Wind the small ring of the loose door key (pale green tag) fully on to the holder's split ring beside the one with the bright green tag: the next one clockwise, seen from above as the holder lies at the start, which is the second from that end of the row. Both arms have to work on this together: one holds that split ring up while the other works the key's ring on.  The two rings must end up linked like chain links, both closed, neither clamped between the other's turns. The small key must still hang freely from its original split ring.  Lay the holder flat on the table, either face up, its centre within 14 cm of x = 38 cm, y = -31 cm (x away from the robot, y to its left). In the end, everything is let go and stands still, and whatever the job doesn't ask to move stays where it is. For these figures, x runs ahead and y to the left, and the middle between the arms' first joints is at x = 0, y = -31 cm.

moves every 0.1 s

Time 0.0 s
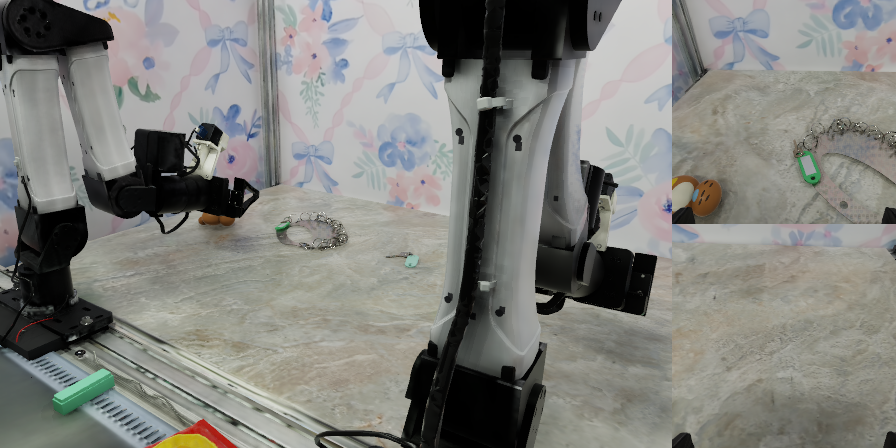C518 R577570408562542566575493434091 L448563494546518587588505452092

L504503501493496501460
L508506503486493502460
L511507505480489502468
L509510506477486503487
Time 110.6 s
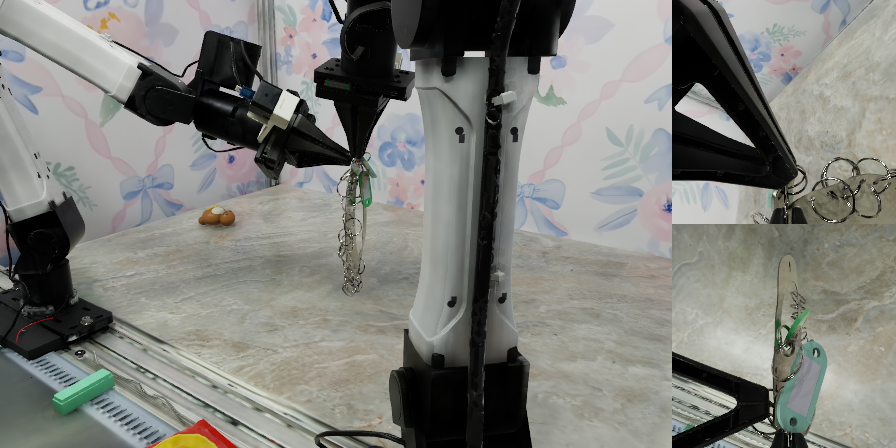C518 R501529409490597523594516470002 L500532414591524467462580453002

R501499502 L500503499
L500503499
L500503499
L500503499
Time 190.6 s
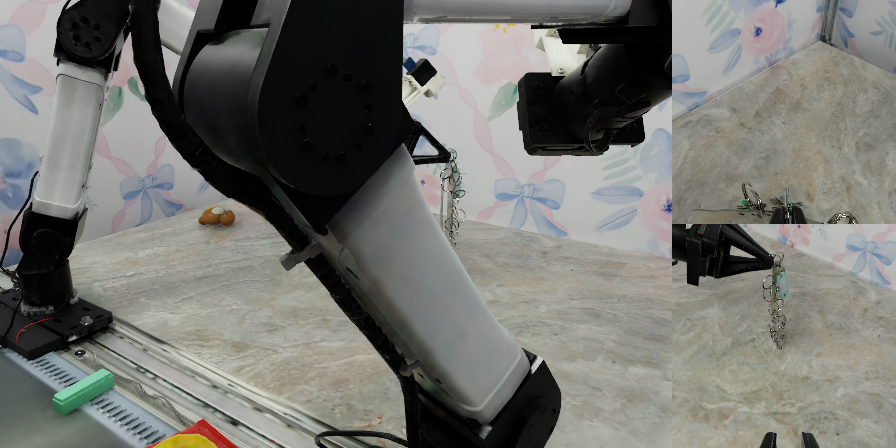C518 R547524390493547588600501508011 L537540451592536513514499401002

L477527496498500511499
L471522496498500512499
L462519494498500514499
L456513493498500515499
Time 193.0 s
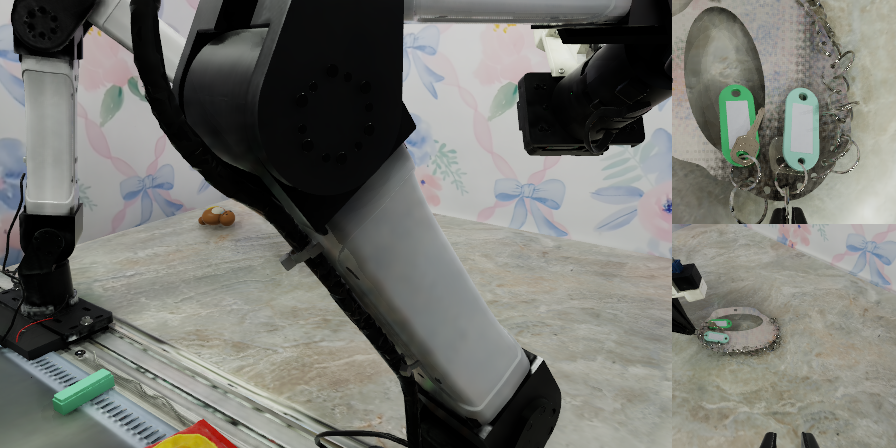C518 R547524390493547588600501508011 L496575445552585507515500401002

L477528495498500511499
L478527495499500509499
L478527495499500509499
L479524495499500509499
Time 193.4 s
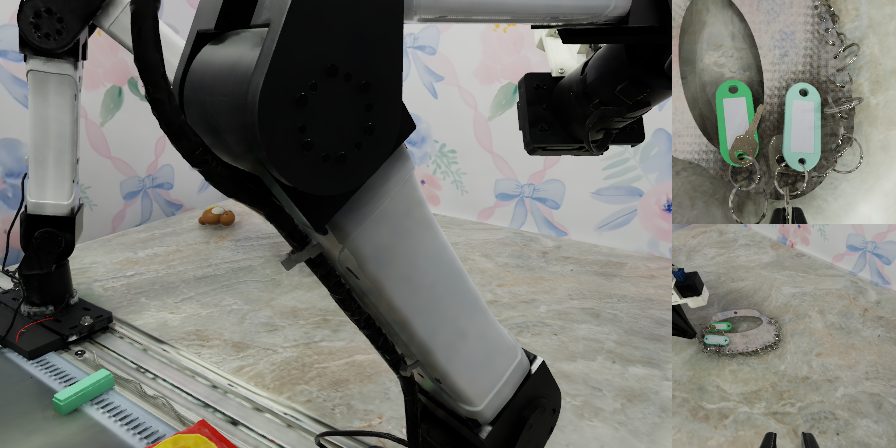C518 R547524390493547588600501508011 L495579445550586507515500401002

L479520495498500509499
L480518495498500508499
L480517495498500508499
L480517495498500508499
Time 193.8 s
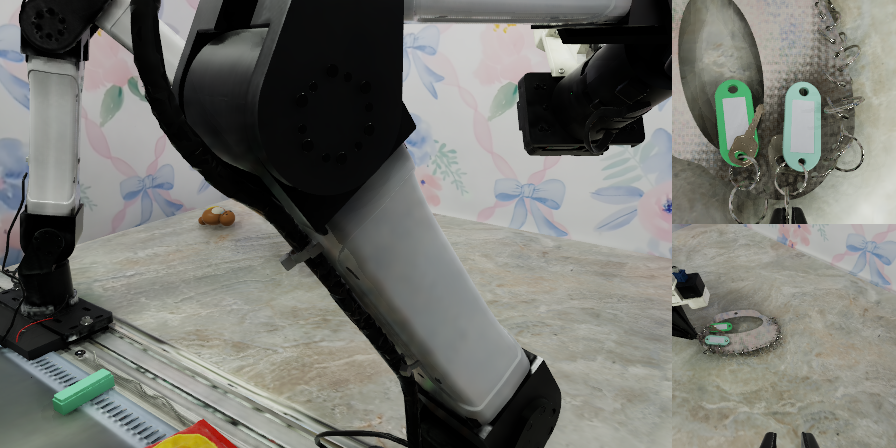C518 R547524390493547588600501508011 L495579445550586507515500401002

L479518495498500509499
L481516495498500508499
L486511496499500506499
L490507498499500504499
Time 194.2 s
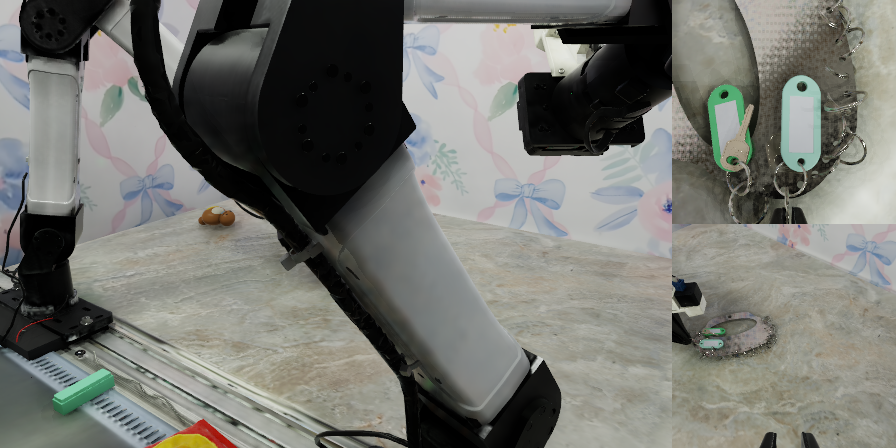C518 R547524390493547588600501508011 L491583444546589506515499401002

L494503499
L497501499
hold
hold
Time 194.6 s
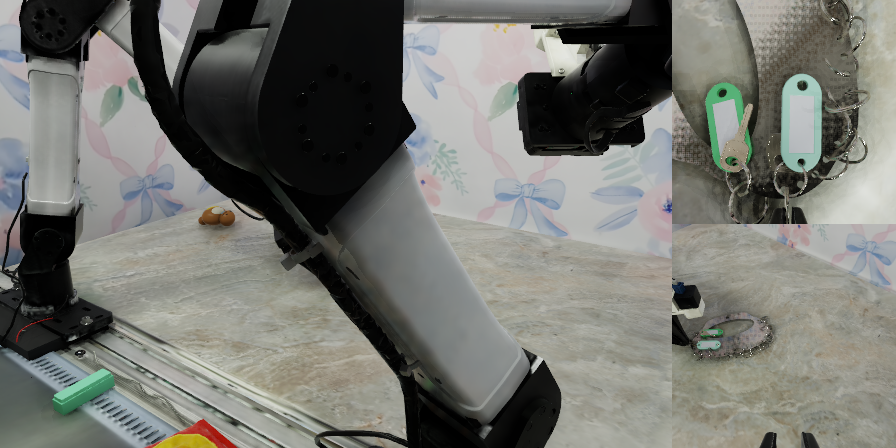C518 R547524390493547588600501508011 L490584444544590506515499401002

hold
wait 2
L501499500500500500514
L501499500500500500511
L501499500500500500507
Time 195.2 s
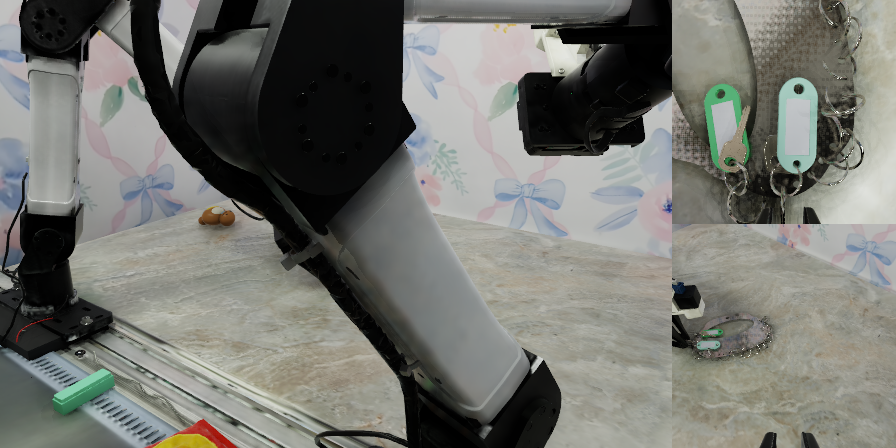C518 R547524390493547588600501508011 L490584444544590506515499401013

hold
hold
hold
hold
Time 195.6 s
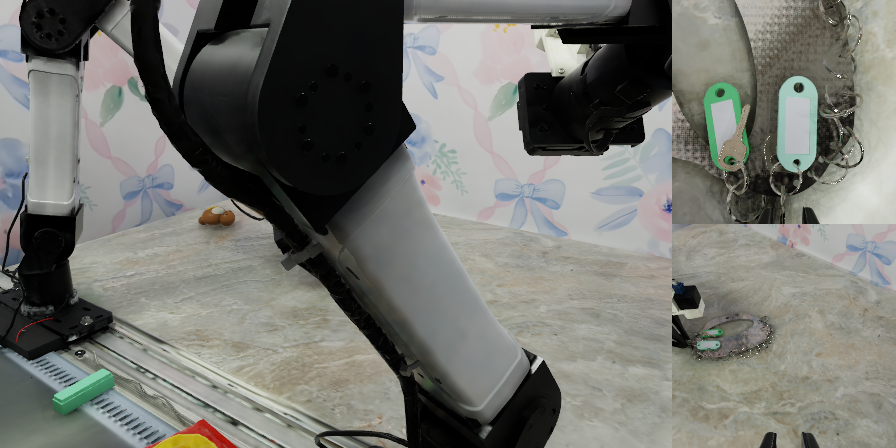C518 R547524390493547588600501508011 L490584444544590506515499401012

hold
L499494500
L496488499
L491477499
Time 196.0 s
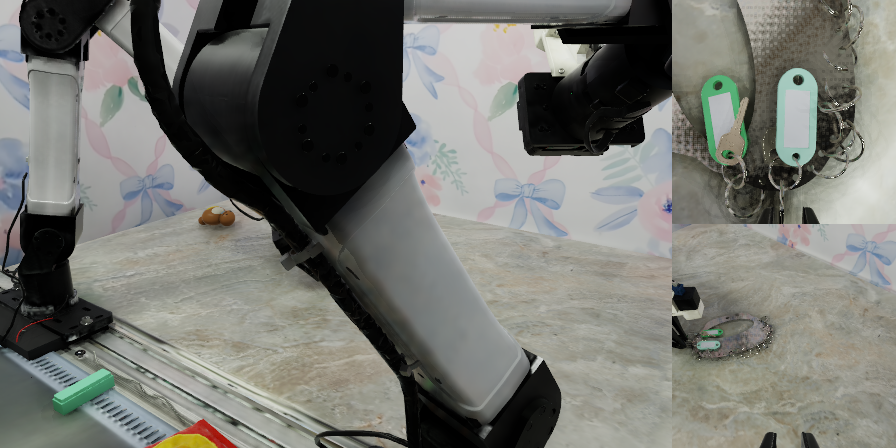C518 R547524390493547588600501508011 L488584443542591505515499401012

L489465499
L486451499501500497500
L483445499
L481442499
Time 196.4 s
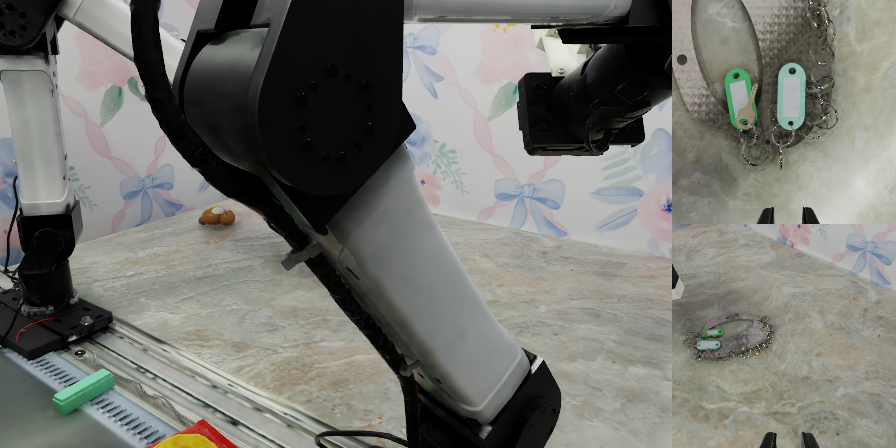C518 R547524390493547588600501508011 L485570443545589506515499401012

L478443498
L479451498
L479459497
L483476497499501503500
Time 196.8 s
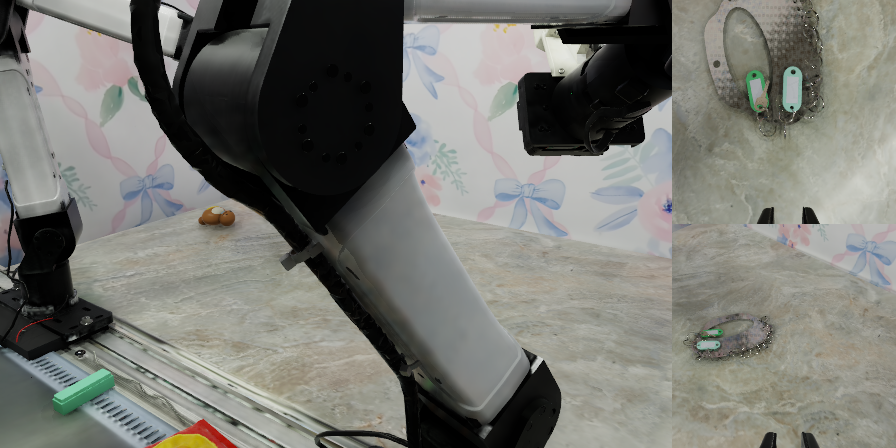C518 R547524390493547588600501508011 L481555443545589507515500401012

L488488498
L492495499
L496494500
L499493500
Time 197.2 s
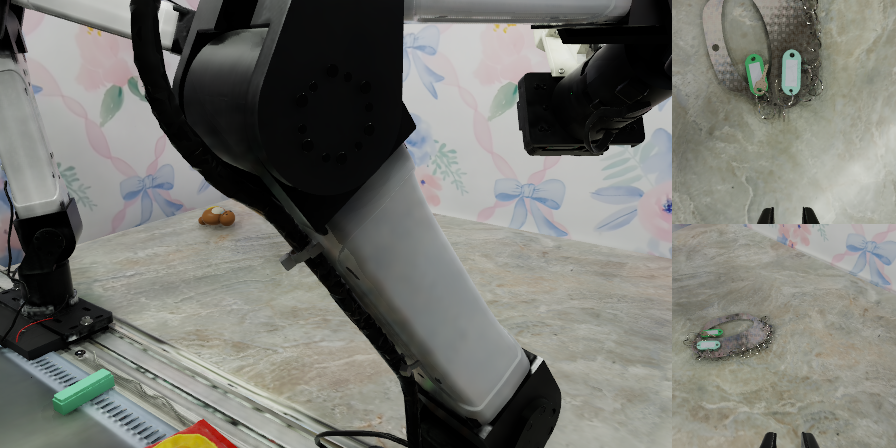C518 R547524390493547588600501508011 L478555442542591506515500401012

L501492500
L501492500
L502493500
L501495499
